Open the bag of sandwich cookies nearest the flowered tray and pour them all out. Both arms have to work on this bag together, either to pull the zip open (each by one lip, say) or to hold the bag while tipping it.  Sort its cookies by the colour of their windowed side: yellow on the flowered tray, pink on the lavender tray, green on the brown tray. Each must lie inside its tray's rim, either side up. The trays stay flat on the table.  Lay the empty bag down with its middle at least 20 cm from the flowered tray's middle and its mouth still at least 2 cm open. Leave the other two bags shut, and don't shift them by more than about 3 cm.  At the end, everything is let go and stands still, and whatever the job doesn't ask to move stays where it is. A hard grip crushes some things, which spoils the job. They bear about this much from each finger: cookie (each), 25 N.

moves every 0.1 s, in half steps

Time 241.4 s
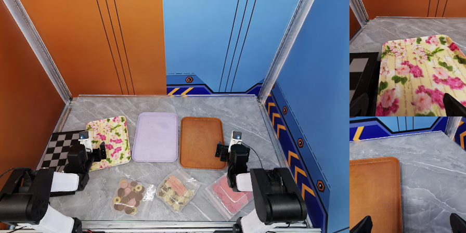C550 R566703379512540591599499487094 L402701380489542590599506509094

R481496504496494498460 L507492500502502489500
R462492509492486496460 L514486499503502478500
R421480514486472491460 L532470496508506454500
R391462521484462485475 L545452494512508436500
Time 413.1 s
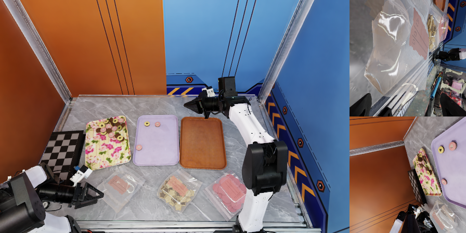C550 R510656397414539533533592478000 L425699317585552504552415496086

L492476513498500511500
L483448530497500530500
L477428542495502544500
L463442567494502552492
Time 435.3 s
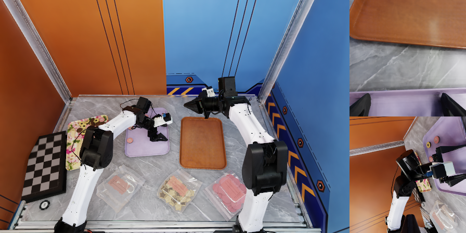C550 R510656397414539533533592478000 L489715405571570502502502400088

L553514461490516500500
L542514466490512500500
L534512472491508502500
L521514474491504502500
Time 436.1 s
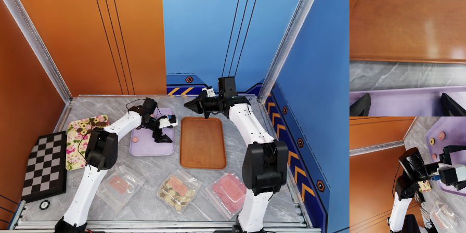C550 R510656397414539533533592478000 L495715403572569498496501400088

L478454477491504502500
L471432481494502502500
L466414485
L477420489
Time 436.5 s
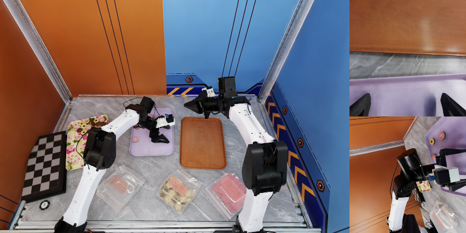C550 R510656397414539533533592478000 L491712401571570494496496400088

L488428491
L497444490
L500456487
L502458489
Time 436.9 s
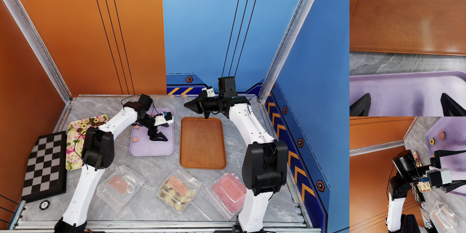C550 R510656397414539533533592478000 L490709401571570494496496400088

L503458490
L502462493
L504472495
L502488496
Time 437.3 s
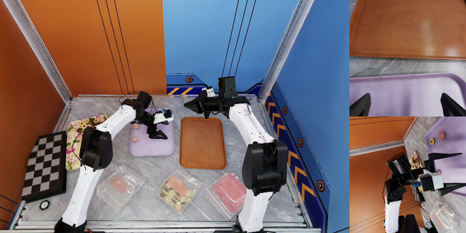C550 R510656397414539533533592478000 L490704401572570495495498400088

hold
L499508498
L500508500
L500508500
L500506500
L500506500
L500506500
L500506500
L500506500
L500506500
L498524477499496506500
L497544452498492511500
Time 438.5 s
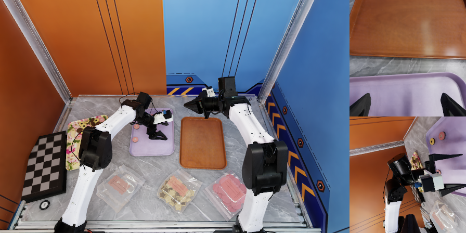C550 R510656397414539533533592478000 L489706398571570494496495400088

L496536458501492512500
L511524482510492507500
L518520501516494501500
L511526504513494500500
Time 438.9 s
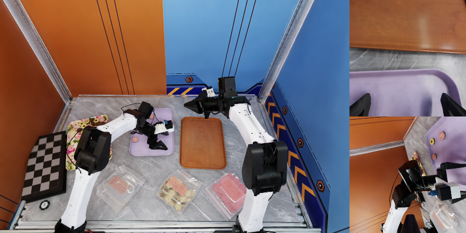C550 R510656397414539533533592478000 L490713390569572493496493400088

L506528508510494503500
L509514506510494503500
L512514493505494504500
L518512477502494506500
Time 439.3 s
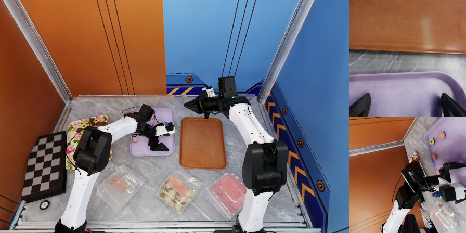C550 R510656397414539533533592478000 L491715390570571496497498400088

L525512467500494507500
L527512460499494508500
L527510460498494507500
L524510465499494506500
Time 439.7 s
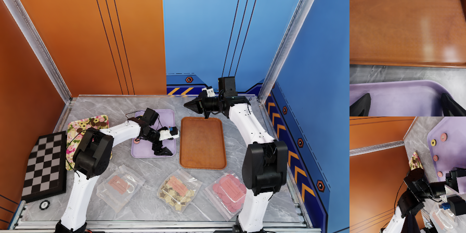C550 R510656397414539533533592478000 L496715384570571496496498400088

L522510469499494506500
L515510476499492506500
L510510483500492507500
L503510490499494508500
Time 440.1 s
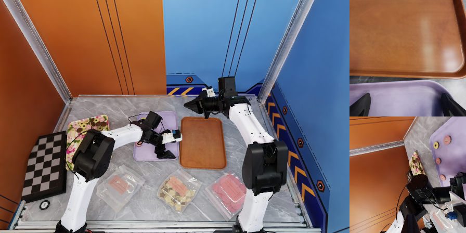C550 R510656397414539533533592478000 L499715380570571496497498400088

L499510496499494508500
L483506510499494506500
L468502521499494506500
L463476525499494506500
L465450523498496507500
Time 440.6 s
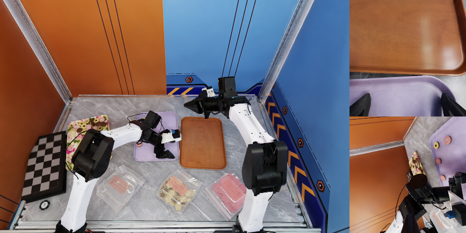C550 R510656397414539533533592478000 L497714381569572496497497400088

L462430523501496504500
L465418516
L474438505
L484458502
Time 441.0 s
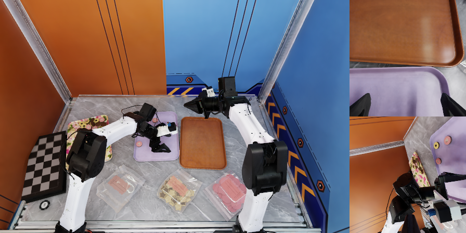C550 R510656397414539533533592478000 L493705383568573497499497400088

L491478502
L494488502
L496486505
L498486507
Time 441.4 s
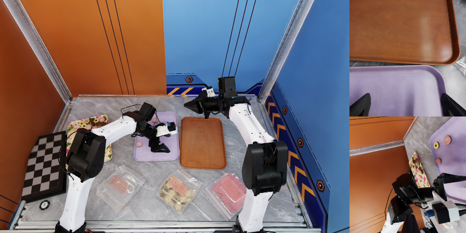C550 R510656397414539533533592478000 L493705383568574496498496400088

L498486507
L498486507
L498488507
L499492506
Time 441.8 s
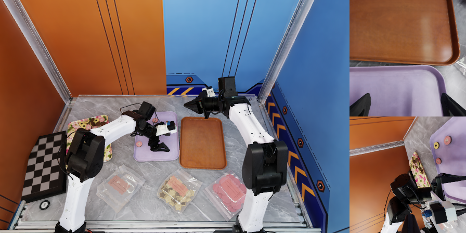C550 R510656397414539533533592478000 L492703383568573497499497400088

L500496503
hold
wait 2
L482496503
L465492506
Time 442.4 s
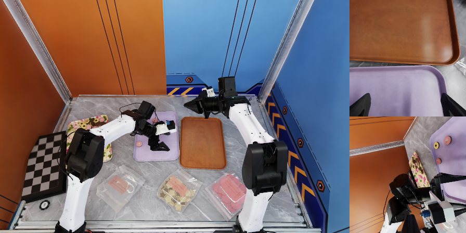C550 R510656397414539533533592478000 L491703384568573497499498400088

L425486513498498504500
L394482519498496507500
L364490521495490514500
L348498523493486520500
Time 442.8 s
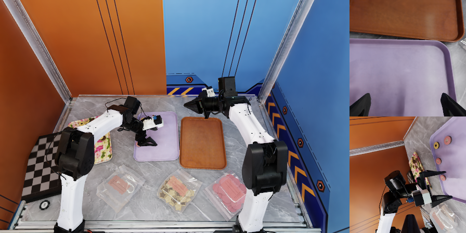C550 R510656397414539533533592478000 L474700390566575502505498400088

L345506523493484528500
L345514523492484533500
L339520522490482537500
L334526521487480540500
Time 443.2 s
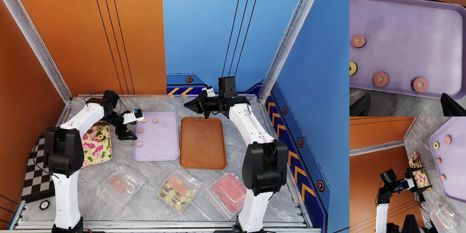C550 R510656397414539533533592478000 L449697397555583510517500401088

L330536519484478539500
L328552516481478539500
L348572503478484531500
L368584493476492525500
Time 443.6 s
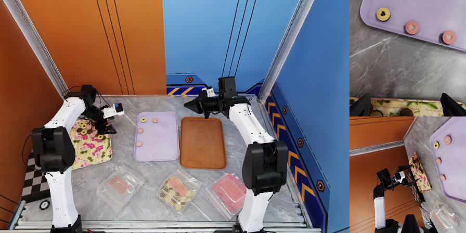C550 R510656397414539533533592478000 L422696403541590516530504405088

L405580483478498517500
L435570483483502510500
L467556482485504506500
L488548484485504504500
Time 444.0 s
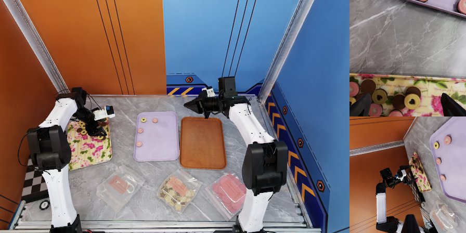C550 R510656397414539533533592478000 L411700403536592515531503405088

L496548485485504504500
L499548486484502502500
L498548487485502504500
L498546487484500502500
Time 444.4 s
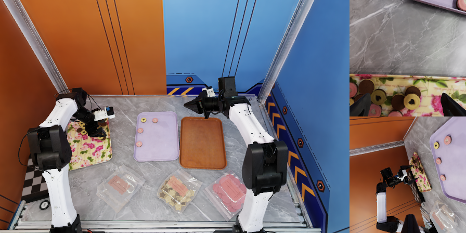C550 R510656397414539533533592478000 L411702402536592513529502404088

L500540487487500502500
L500524490491500502500
L502506496
hold
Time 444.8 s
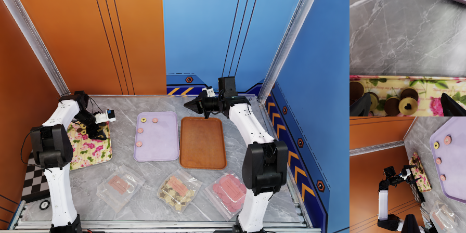C550 R510656397414539533533592478000 L411706401535593508529498404088

hold
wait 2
L500500497498486501495
L502500496497472502495
L504502489491438504494
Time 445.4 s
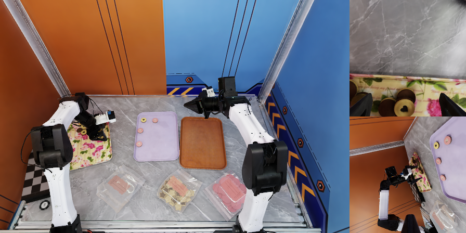C550 R510656397414539533533592478000 L410710399534594506537493407083

L508490491492410509494
L512474499495388514494
L510466507498374517494
L506472511496364518494
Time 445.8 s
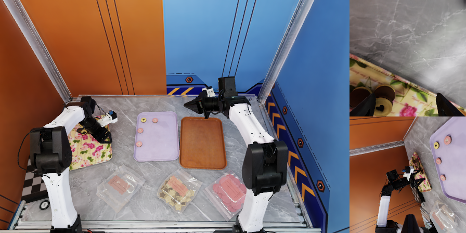C550 R510656397414539533533592478000 L413710394522597510576490436075

L499482506493358518494
L497488500492358516494
L496488495492360516494
L494482495496382515494
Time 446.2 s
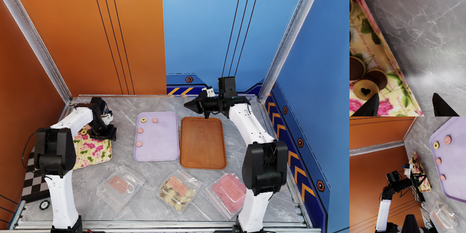C550 R510656397414539533533592478000 L415711392506599510600495494066

L490480497500406513494
L488496501502438509494
L488512507505462506494
L490524507506480505494
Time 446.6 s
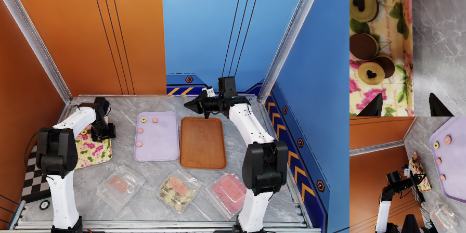C550 R510656397414539533533592478000 L414711391499600508597499523057

L493536508506488505494
L495532506504492505494
L494524509504494505494
L494516509505496504494
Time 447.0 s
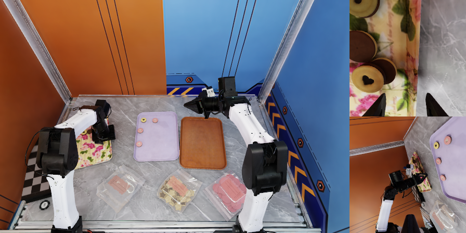C550 R510656397414539533533592478000 L414715391499600508597499526049

L496512508504498505494
L496510505504498505494
L495510504504498505494
L495510504504498505494
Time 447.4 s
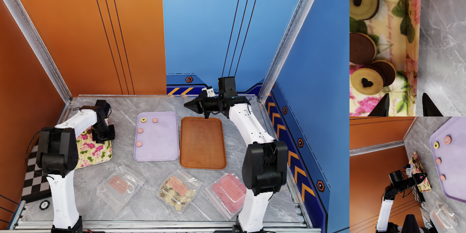C550 R510656397414539533533592478000 L414715391499600509596499526040

L495510504502498503494
L498506504502498503494
L498504504502498503494
L498504501501498502494
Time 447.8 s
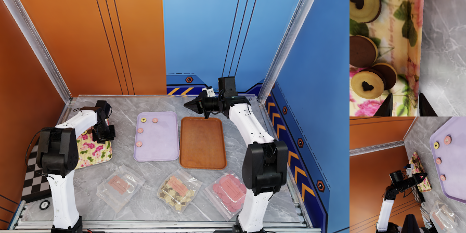C550 R510656397414539533533592478000 L414716392497599510596500527032

L499502498500500500494
L499500498500500500494
L499500498500500500494
L500500500500500500494
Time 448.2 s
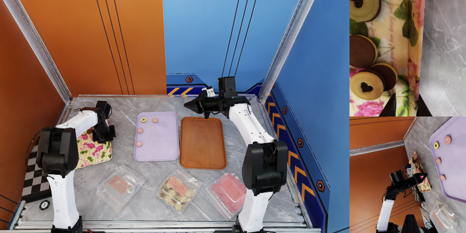C550 R510656397414539533533592478000 L414716392497599511596500527023

L500498500500500500494
L499498498500500500494
L499498498498500501494
L499498498498500501494
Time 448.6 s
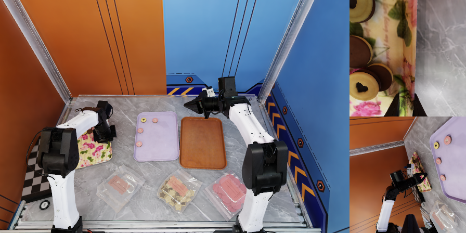C550 R510656397414539533533592478000 L415716392497599511596500526015

L497498500500500500494
L496498498500500500495
L494500499498500501495
L494498499498500501495
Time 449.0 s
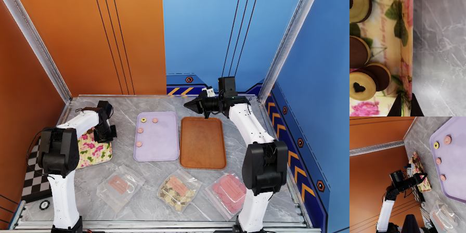C550 R510656397414539533533592478000 L415716392497599511597500526011

L494498499498500501495
L494498499498500501507
L494500499
L494498499
